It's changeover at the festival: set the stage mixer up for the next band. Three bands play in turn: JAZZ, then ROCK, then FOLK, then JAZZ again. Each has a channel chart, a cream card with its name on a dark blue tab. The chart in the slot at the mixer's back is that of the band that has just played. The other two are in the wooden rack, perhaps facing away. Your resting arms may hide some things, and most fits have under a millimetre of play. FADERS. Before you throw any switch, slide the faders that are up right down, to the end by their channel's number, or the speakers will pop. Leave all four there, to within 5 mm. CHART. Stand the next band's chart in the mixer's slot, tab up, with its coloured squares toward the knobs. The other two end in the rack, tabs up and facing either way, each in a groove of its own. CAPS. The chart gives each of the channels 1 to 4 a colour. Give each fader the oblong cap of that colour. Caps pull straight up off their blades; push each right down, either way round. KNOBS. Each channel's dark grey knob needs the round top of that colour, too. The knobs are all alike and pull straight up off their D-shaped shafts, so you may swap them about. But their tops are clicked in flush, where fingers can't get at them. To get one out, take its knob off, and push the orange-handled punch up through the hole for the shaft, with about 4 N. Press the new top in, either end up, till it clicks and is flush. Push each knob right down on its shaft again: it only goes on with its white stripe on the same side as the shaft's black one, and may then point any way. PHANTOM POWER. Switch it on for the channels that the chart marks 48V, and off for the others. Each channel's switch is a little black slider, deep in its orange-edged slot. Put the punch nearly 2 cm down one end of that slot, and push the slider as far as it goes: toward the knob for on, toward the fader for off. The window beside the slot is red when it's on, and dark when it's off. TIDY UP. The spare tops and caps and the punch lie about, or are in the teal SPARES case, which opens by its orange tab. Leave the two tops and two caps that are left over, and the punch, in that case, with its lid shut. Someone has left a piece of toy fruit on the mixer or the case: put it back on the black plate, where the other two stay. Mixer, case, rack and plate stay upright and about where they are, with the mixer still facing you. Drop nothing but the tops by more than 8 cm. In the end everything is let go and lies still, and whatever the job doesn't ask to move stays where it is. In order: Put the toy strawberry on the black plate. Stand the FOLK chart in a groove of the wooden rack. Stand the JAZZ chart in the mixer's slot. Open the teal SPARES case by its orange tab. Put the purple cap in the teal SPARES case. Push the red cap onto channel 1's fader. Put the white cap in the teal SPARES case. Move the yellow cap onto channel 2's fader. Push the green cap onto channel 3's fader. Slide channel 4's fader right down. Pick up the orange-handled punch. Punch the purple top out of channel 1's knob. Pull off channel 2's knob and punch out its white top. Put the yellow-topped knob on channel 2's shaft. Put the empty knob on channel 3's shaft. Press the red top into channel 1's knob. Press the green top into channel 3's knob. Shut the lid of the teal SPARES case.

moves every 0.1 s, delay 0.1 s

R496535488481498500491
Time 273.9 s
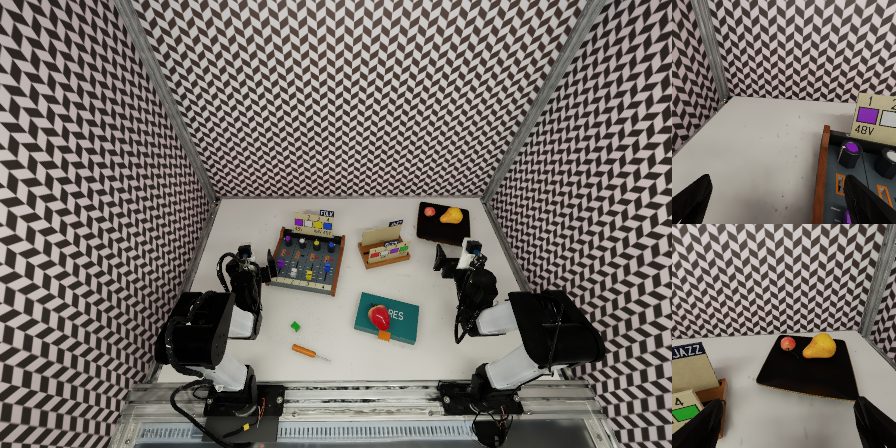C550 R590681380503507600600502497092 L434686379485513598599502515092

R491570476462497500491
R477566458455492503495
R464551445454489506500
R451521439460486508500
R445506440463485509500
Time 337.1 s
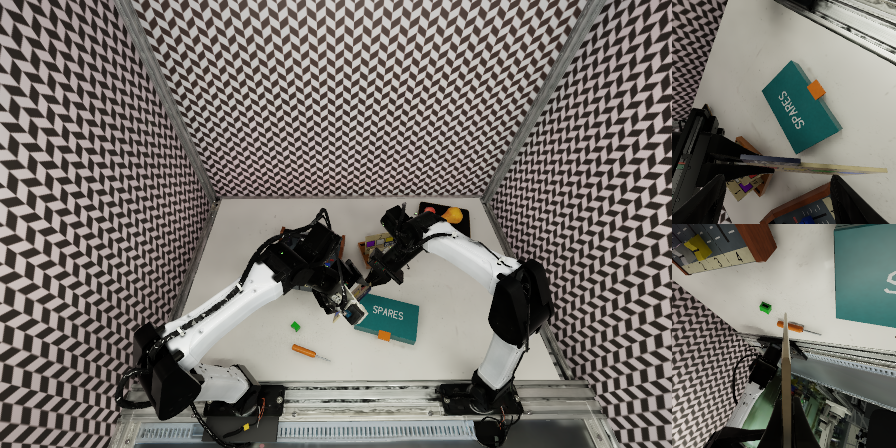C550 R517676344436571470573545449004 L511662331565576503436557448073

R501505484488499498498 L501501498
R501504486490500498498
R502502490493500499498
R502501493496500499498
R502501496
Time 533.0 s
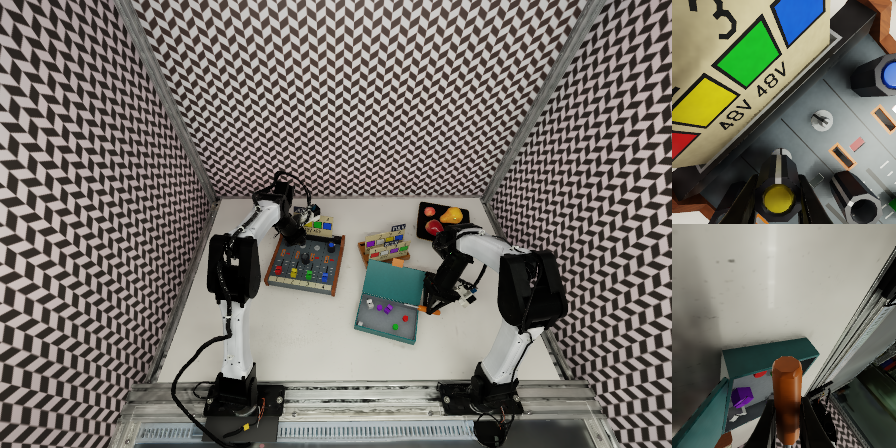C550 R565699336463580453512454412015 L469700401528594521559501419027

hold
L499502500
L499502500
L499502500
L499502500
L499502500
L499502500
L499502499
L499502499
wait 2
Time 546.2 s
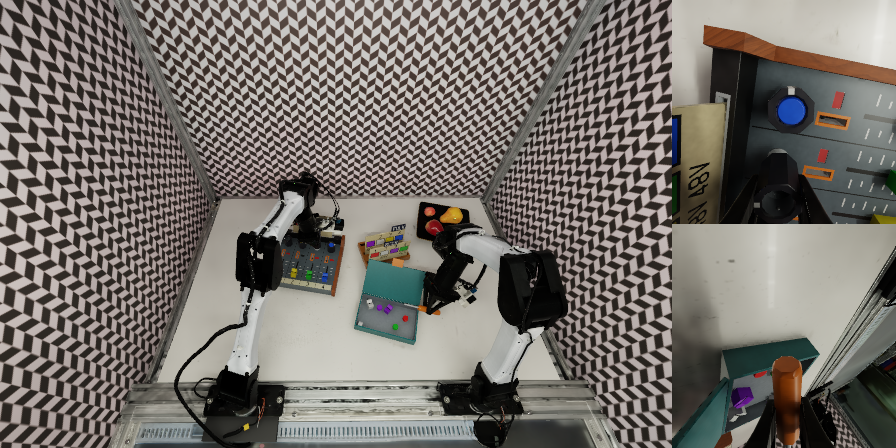C550 R565699336464580453512454412015 L482701398523597501500501400027

L499507500
L499509499498500500490
L499511499
L499513499
L499514499
L499516499
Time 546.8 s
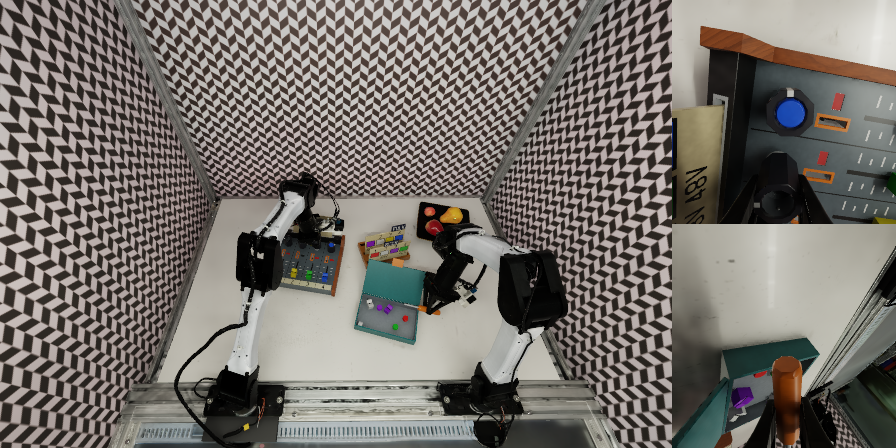C550 R565699336464580453512454412015 L482702398523597500499500400027

L499515499499500501490
L499513500
L498513501
L497513501
L498513501
L498513501
L497513501
L498513501
L497513501
L498513501
L498510501500500501490
L498508501
L499502501501500500490
L500496502
L501492502502500499490
L502488503
L502487504503500498490
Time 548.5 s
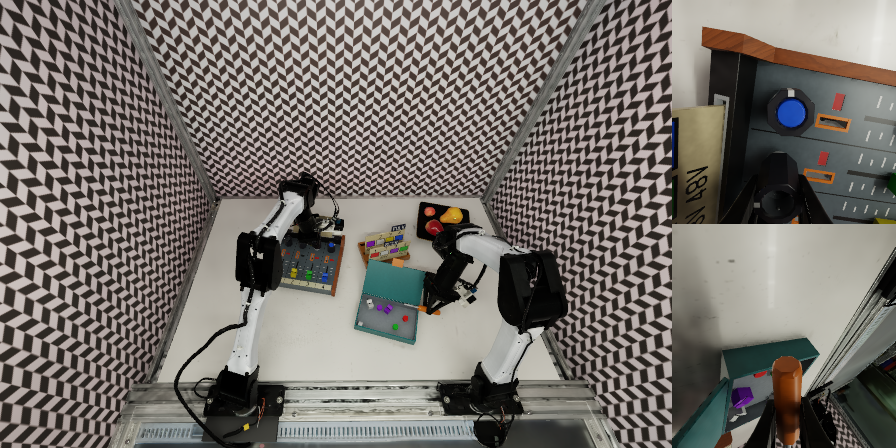C550 R565699336464580453512454412015 L482702398524597500499501400027

L501487503
L500494500501500500490
L498496499
L497498499500499501490
L496500499
L496500499
L496501499
L497499500
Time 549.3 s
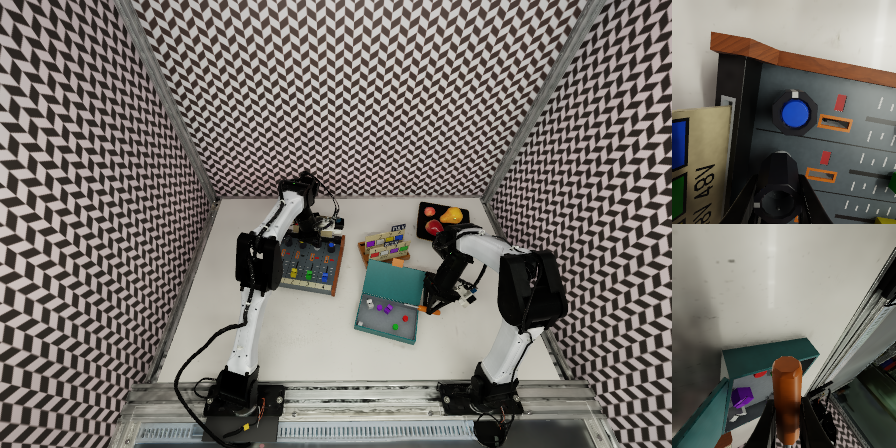C550 R565699336464580453512454412015 L482702398524597501499501400027

L498498500
L498497501
L497497501
L498496500
L498496500
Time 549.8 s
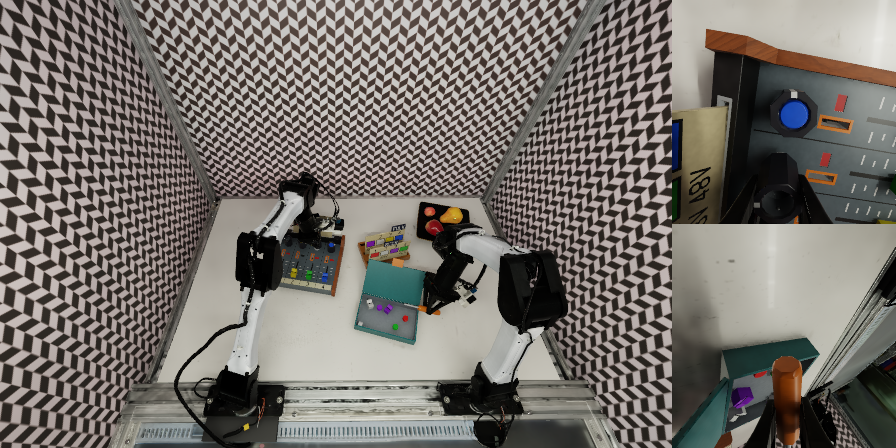C550 R565699336464580453512454412015 L482702398524597501499501400027

L499496500
L498496500
L499496500
L498496500
L499496500
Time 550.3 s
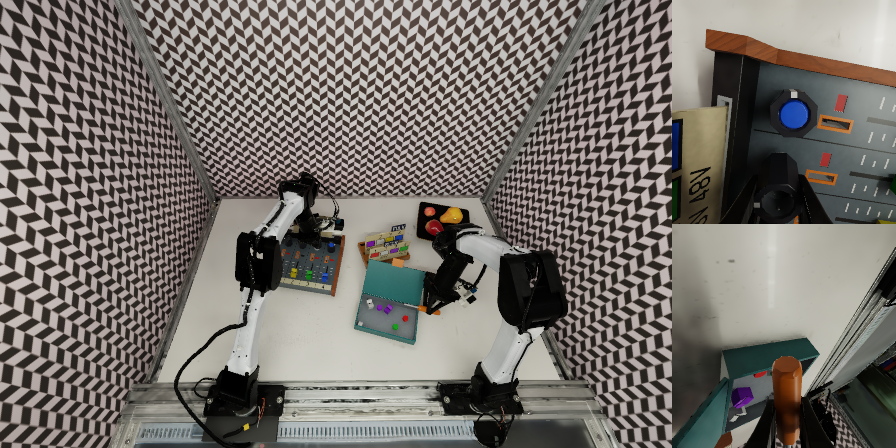C550 R565699336464580453512454412015 L482702398524597501499501400027

L499496500
L500496500
L501496500
L501496500
L501497500
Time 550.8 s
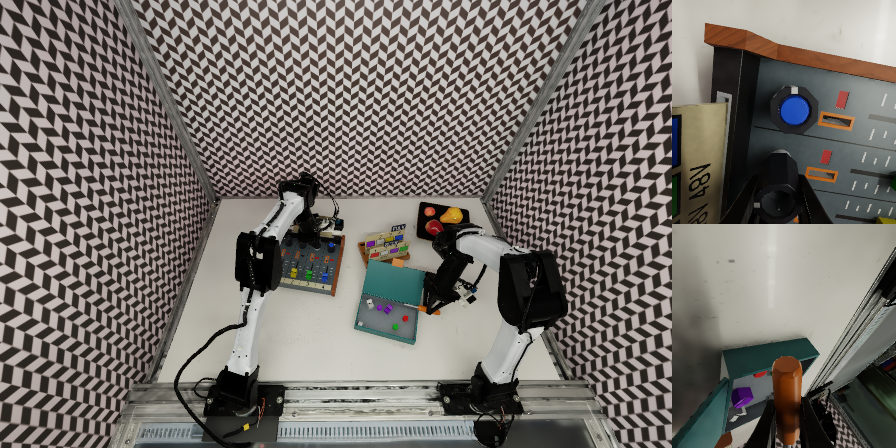C550 R565699336464580453512454412015 L482702398523597502499502400027

L501498500
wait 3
L500500499499500500490
L499501499
L499502499498499500490
L499503500
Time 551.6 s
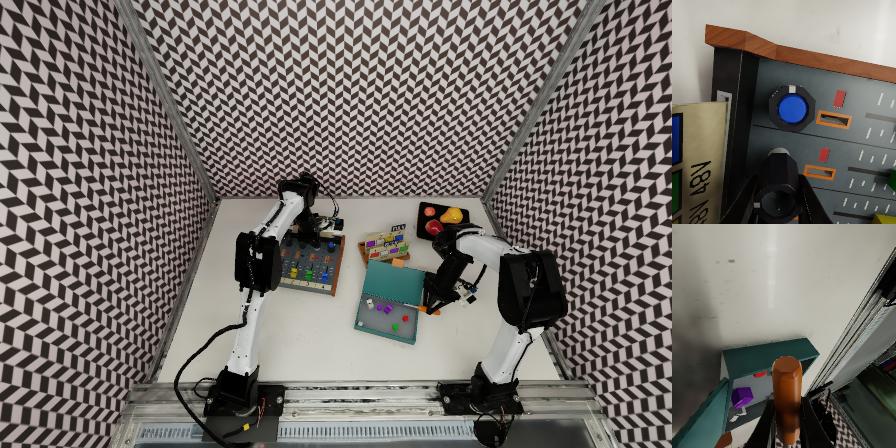C550 R565699336464580453512454412015 L482701398523597501499501400027

L500503500
L500505501
L500506501498500500490
L500508500
L500510500
L500513500497500501490
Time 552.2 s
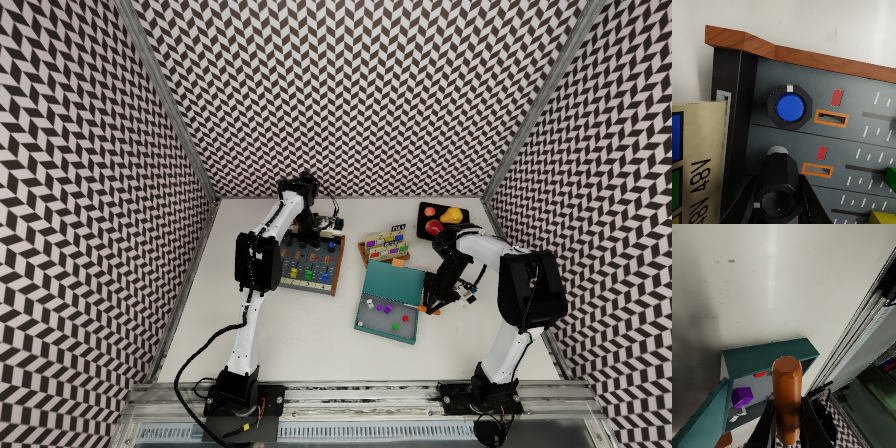C550 R565699336464580453512454412015 L482701398523597501499501400027

L500516500
L500519500
L500521500
L500519501498500500490
L501517502499500500490
L501515502
L501513502
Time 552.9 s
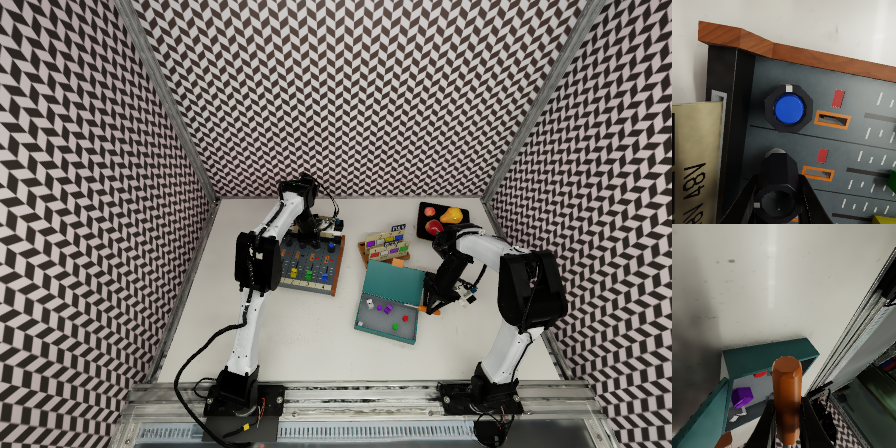C550 R565699336464580453512454412015 L481702398523597501499501400027

L501513501
L501513501
L501513501
L501513501
L501513501
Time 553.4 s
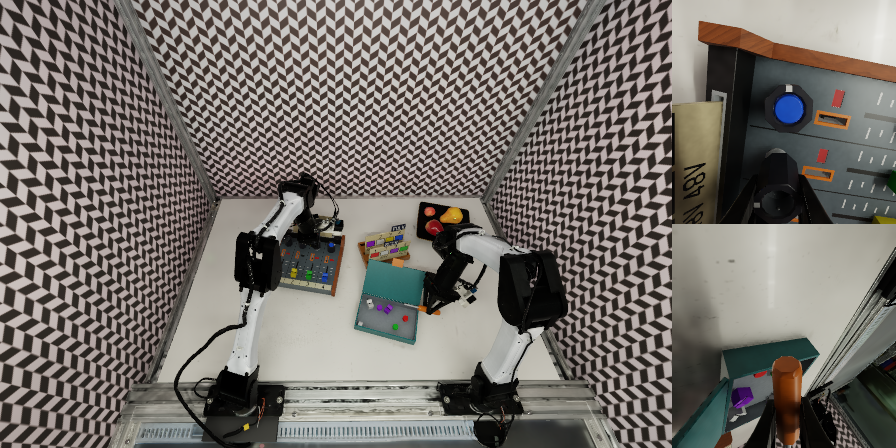C550 R565699336464580453512454412015 L481702398523597501499501400027

L501512501
L501509502
L501506502500500500490
L501500502
L502493503502500499490
L502489503
L502486503503500498490
L501487504
L501489504502500499490
L501492503
L500495503501500499490
L500498502
L500498502499500500490
L500498502
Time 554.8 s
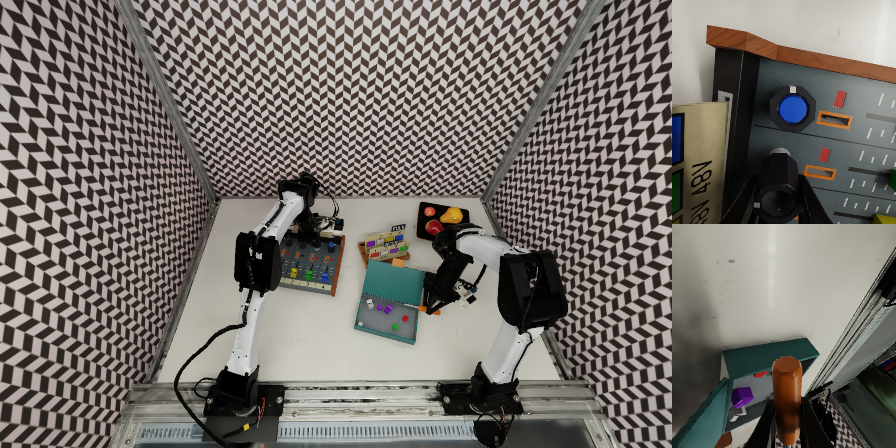C550 R565699336464580453512454412015 L482701398523597502499502400027

L500499501
L499505499
L499507497
L499506499
L499505499
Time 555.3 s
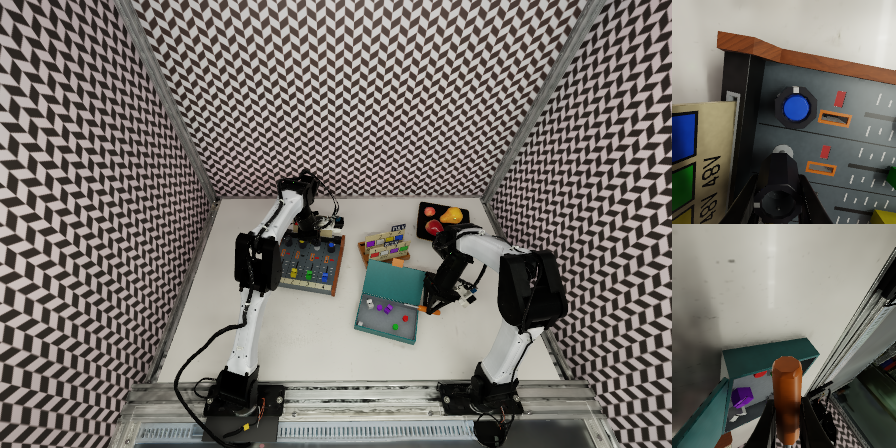C550 R565699336464580453512454412015 L482700399523597502499502400027

L499503500
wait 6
L500501499
L499502499
L499503499499500501490
L499504499
L500504499
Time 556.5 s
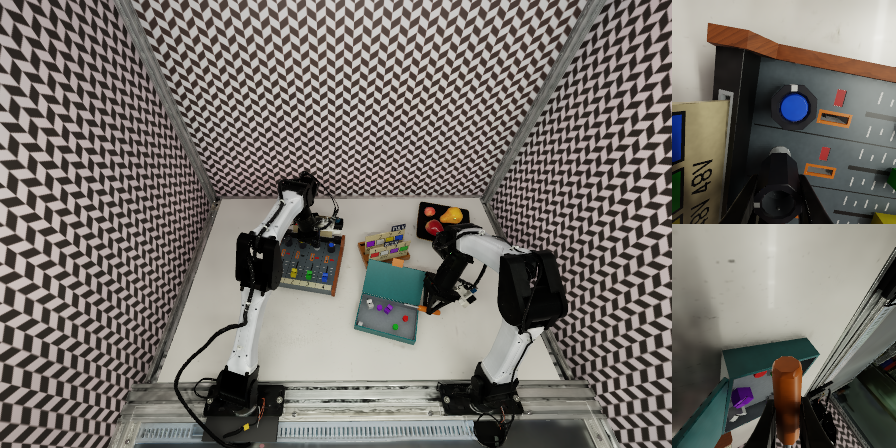C550 R565699336464580453512454412015 L481702398523597500500500400027

L500505499
L500506499
L499507499498500501490
L500510498
L499511498
L499511499
L499512499
L499512498
L500508499500500501490
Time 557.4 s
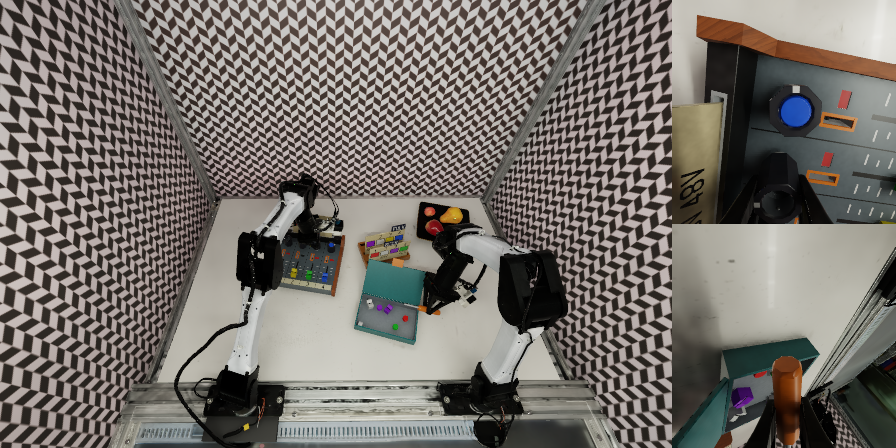C550 R565699336464580453512454412015 L481704398523597499500500400027

L500504500501500500490
L500502500
L500502500
hold
hold
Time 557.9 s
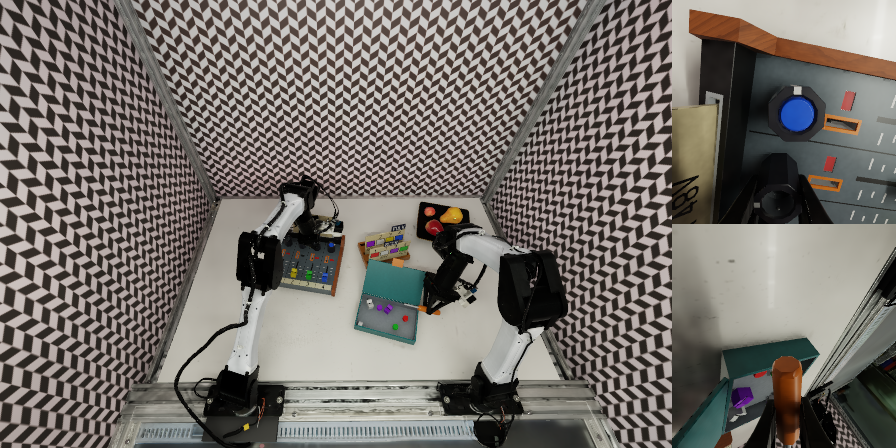C550 R565699336464580453512454412015 L482705398523597499500499400027

hold
hold
hold
hold
hold
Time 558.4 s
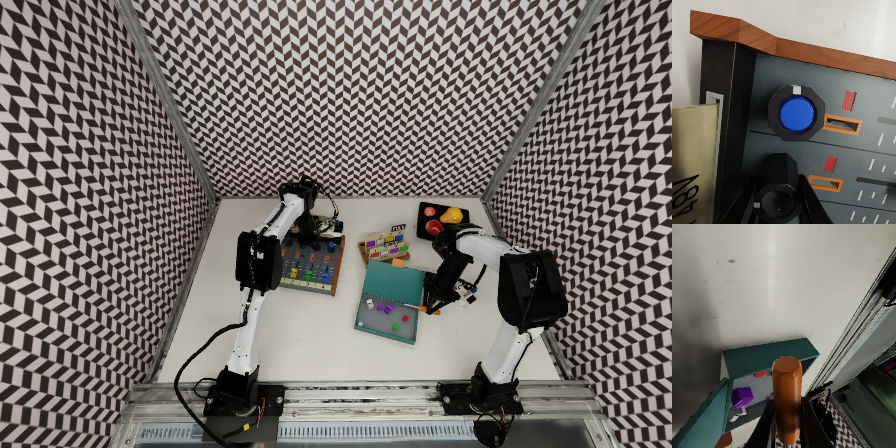C550 R565699336464580453512454412015 L481705398523597500500500400027

L500501499499500501516
L500501499499500501516
L500501499500500501514
hold
hold
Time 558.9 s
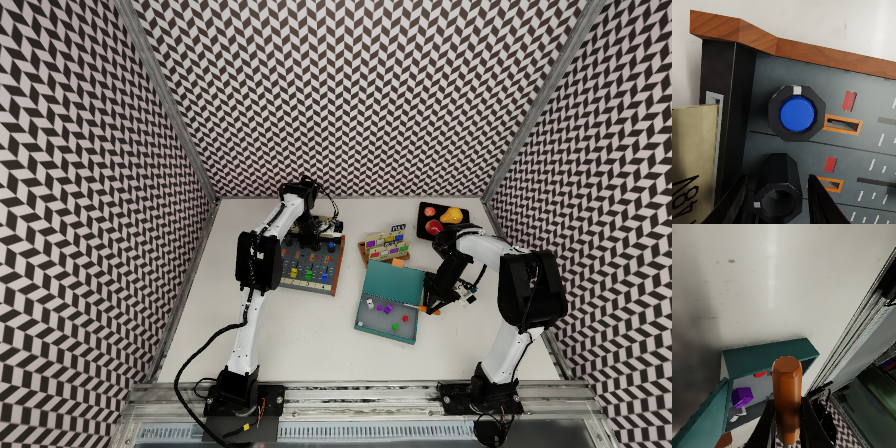C550 R565699336464580453512454412015 L481706398523597500500500400041

L499498502
R504498500508491505490 L498492501
R507495501516482509490 L497486500500500500500
R516489501529473512490 L500473497
R523482504540467513490 L504461494501502500500
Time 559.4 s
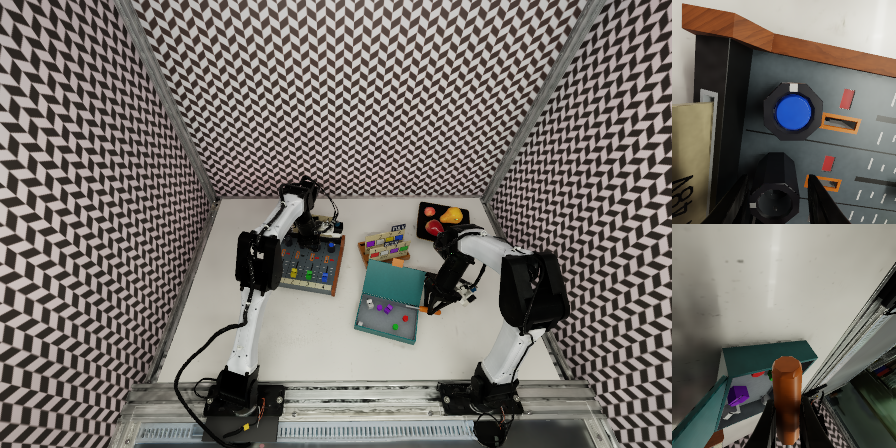C550 R566699335463582457524464410015 L481703398523597500500500400041

R529478506548462509490 L517460480500505501500
R531478508552459505490 L528462466498507501500
R532479510553456499490 L545465451498511502500
R533480511553455493490 L555462445500512501500
R533479514552454486490 L557466442501512501500
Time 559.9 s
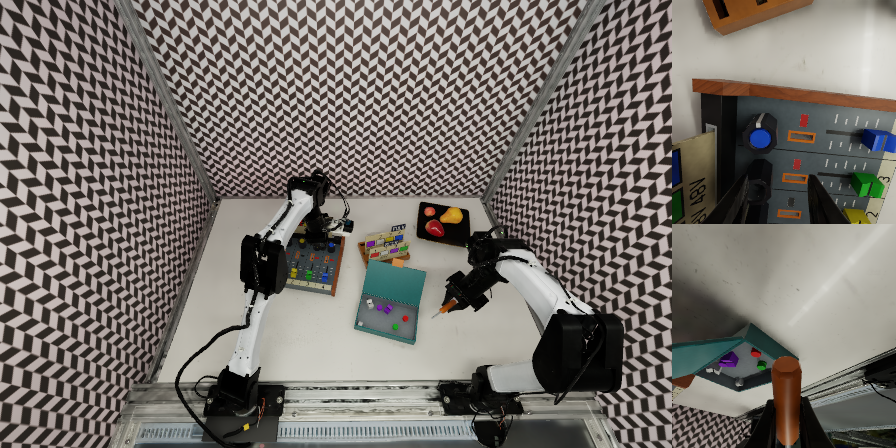C550 R578689334467594497563519425015 L494693388521598497488500401041

R533478515551454480490 L555474443501510501500
R534476516549456473490 L553483445501509501500
R536475517547459468490 L553488446501509501500
R535474518543467466490 L555491449502509500500
R535472519540475465490 L556492450503509499500
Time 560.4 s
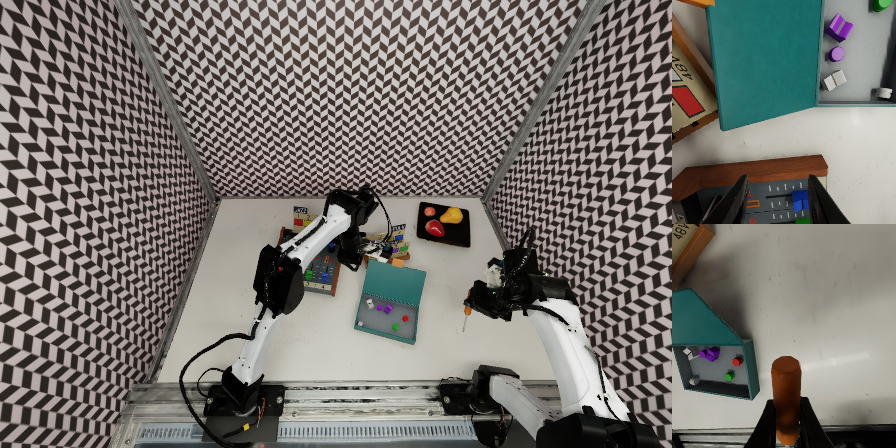C550 R591681334485591539594525477015 L519689364518598492469498405041

R528475520532481470490 L556498451503509499500
R523478520526484474490 L556504452503509499500
R514482520518489482490 L553515458502508500500
R509487518513493488490 L552527462502507500500
R506487516510495492490 L541537472501505501500
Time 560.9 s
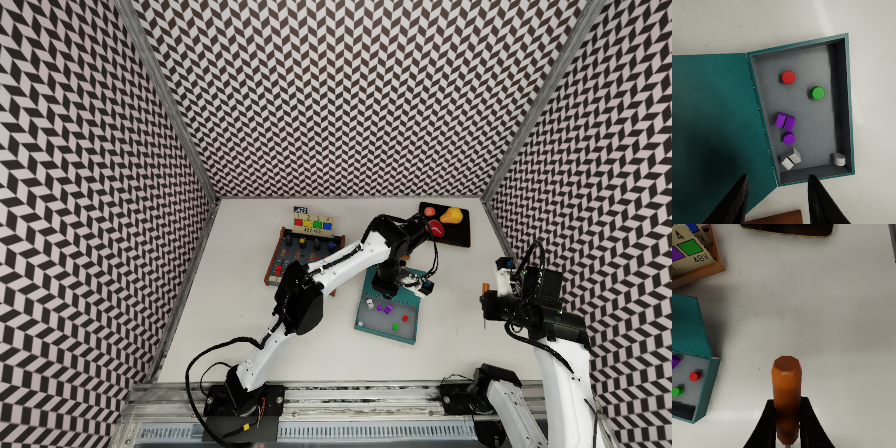C550 R598677335499581558600504497015 L542692343516598491453499412041

R505488515510497495490 L532540480501503500500
R504488514509498496490 L520531491
R503488514509498496490 L512525497
R503489513508498497490 L507515502
R502491510507499498490 L505509503
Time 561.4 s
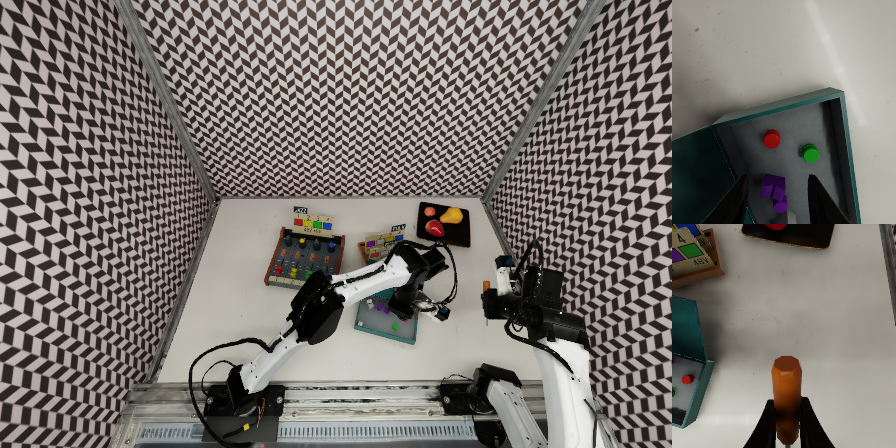C550 R598675337500579562600500500015 L549703336515598491450499414041

R502494507505500499490 L503506503
R500497504503500500490 L501506502
R500499502 L500506501
L500506501
L500506500
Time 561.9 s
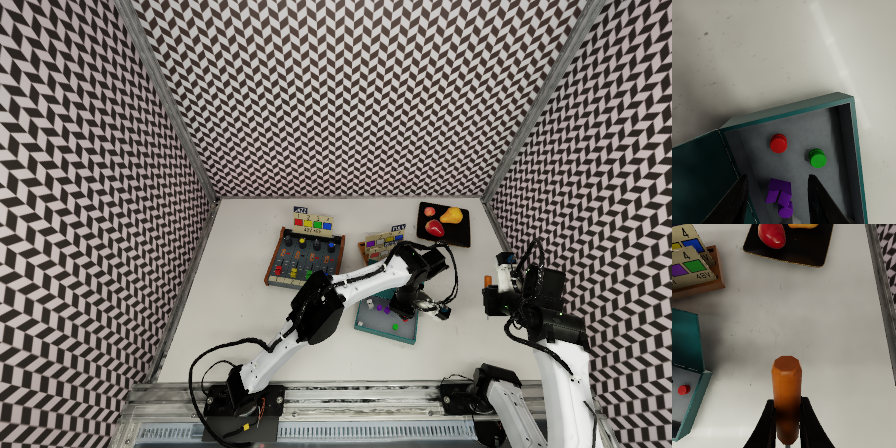C550 R599673339501576565600498500015 L550704337516598492450501413041

L499506500
L499503500
hold
hold
hold
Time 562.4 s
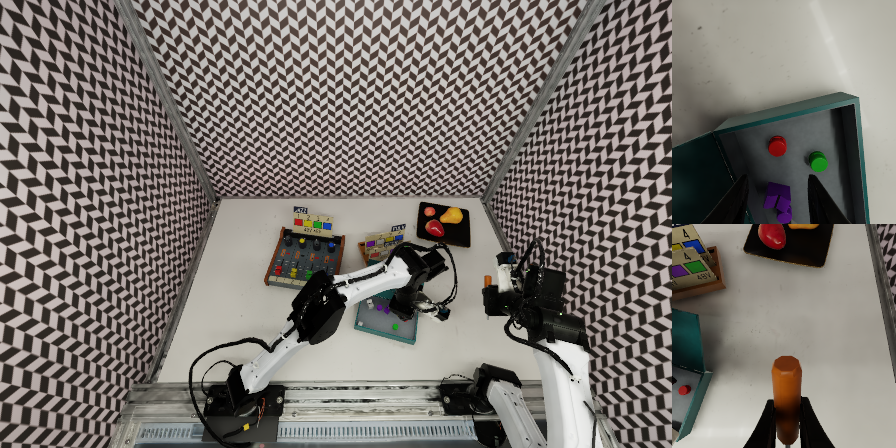C550 R599673339501576565600499500015 L550705337515598491451500413041

L501504500500501500493
L502509500500501500493
L502514500500501500495
L502517500
L502515500
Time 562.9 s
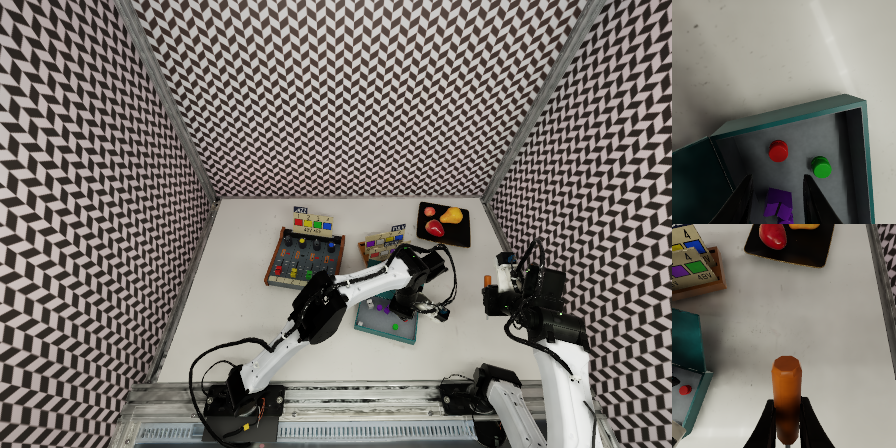C550 R599673339501576566600499500015 L550709337515599491451499413034

L503512500
L503509500
L503506501
L502507501
L501508500
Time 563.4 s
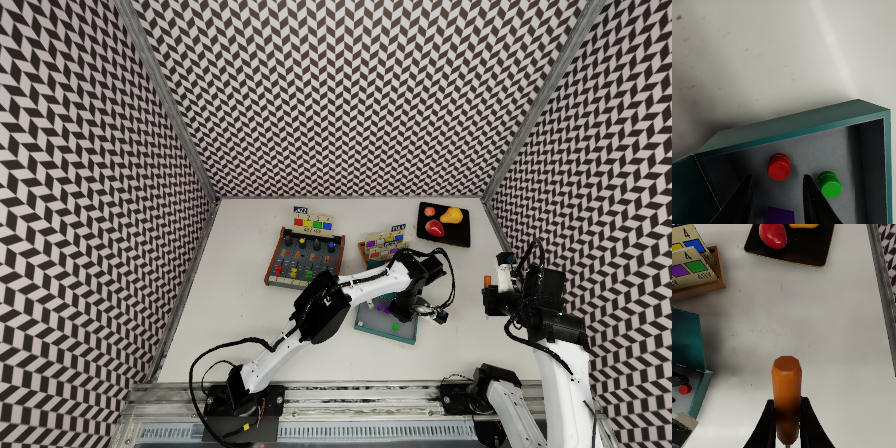C550 R599674339501576565600499500015 L551712337515598491451500413034

L501508499
L501506499
L501503500
hold
hold
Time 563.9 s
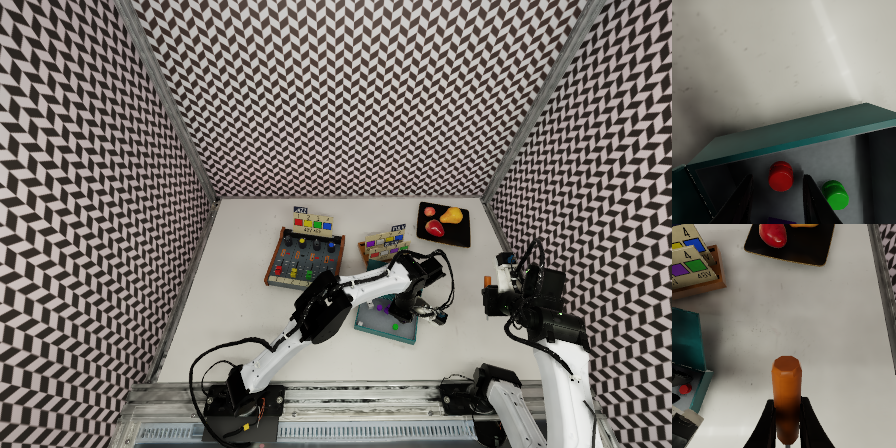C550 R599674339501576565600499500015 L551714337515598491451500413034

hold
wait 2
L500501499500501500466
L500501499500501500466
L500501499500501500486
L500501499500500500485
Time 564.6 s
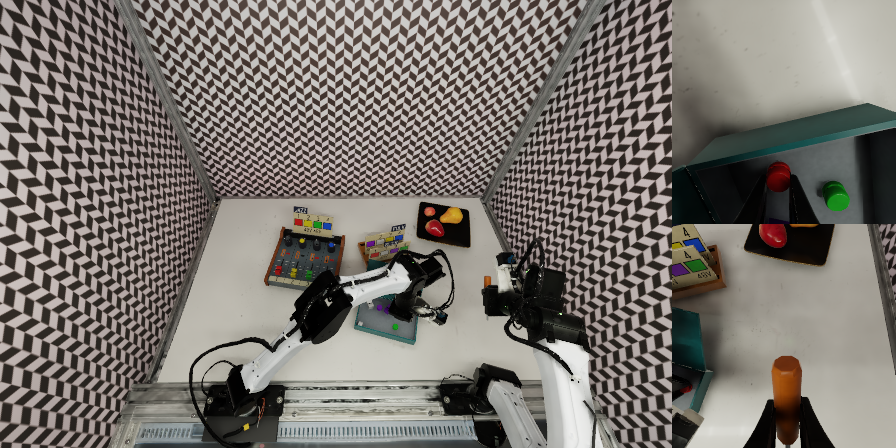C550 R599674339501576565600499500015 L551714337515598491451500413016

L500501499500500500485
L500496499
L500491499
L499479500
L498467501
L490459508501496499490
L481457514501493499490
L462458524501488499490
L449453536502483498490
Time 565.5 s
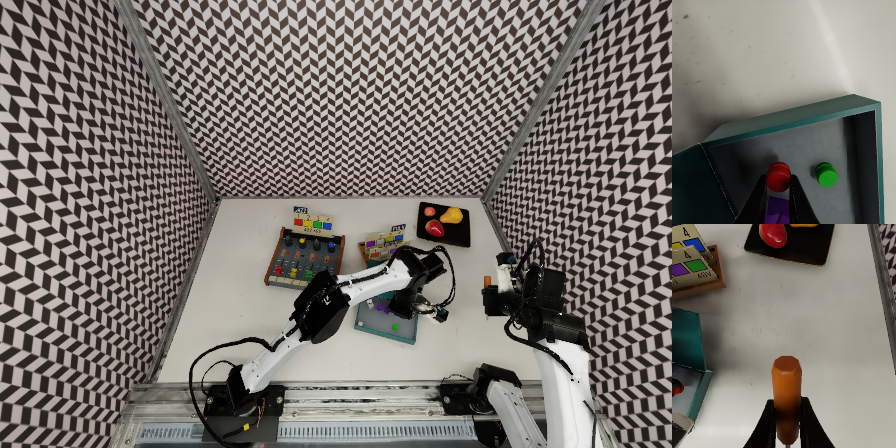C550 R599674339501576565600499500015 L548709339514599491453498412016

L439454545502478497490
L439457549503477496490
L439464546503477496490
L441468545503477496490
L441470544504477496490
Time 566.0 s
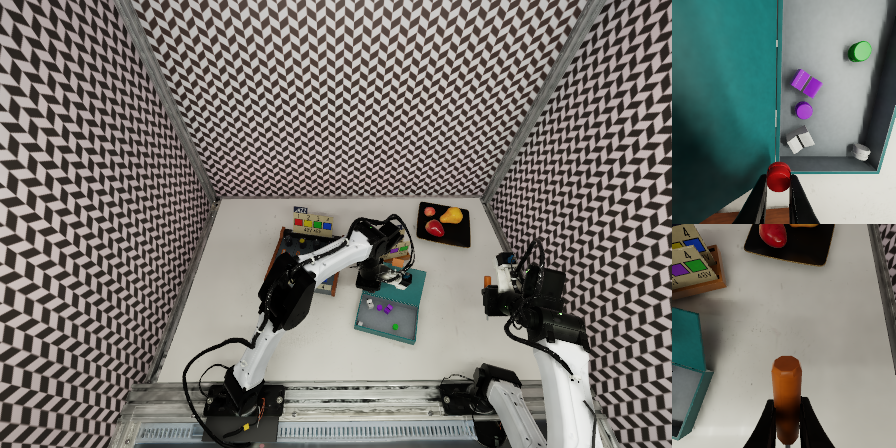C550 R599674339501576565600499500015 L520699357515599494481497402016

L441470545505477496490
L440470545505477496490
L440471545505477496490
L439473544504478497490
L439473544505478497490
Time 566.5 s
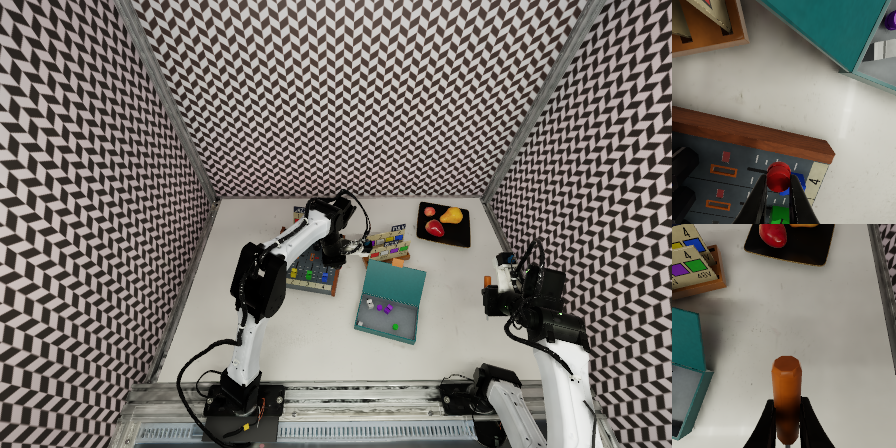C550 R599674339501576565600499500015 L495696375516599501513499401016

L440473545505478497490
L440476545504478498490
L440485543503478498490
L440495541501478499490
L447504533499480499490
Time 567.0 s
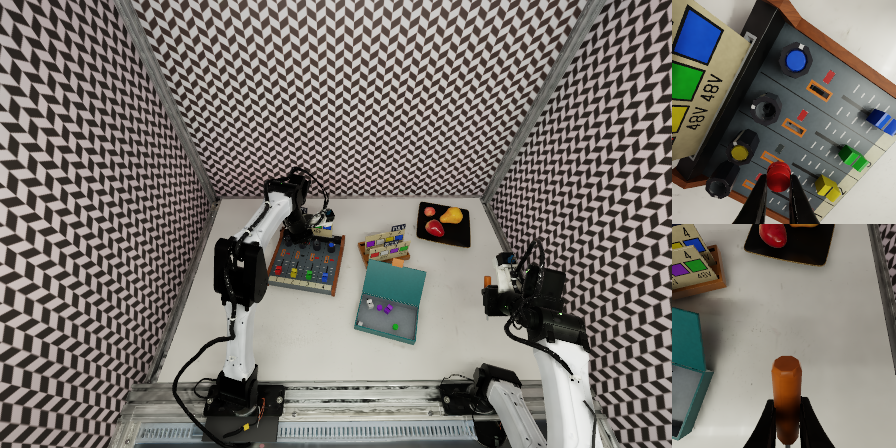C550 R599674339501576565600499500015 L469691394516598511542504409016

L454506530500483499490
L469509520499488499490
L481510514499491499490
L491506508500495499490
L496502506500497499490
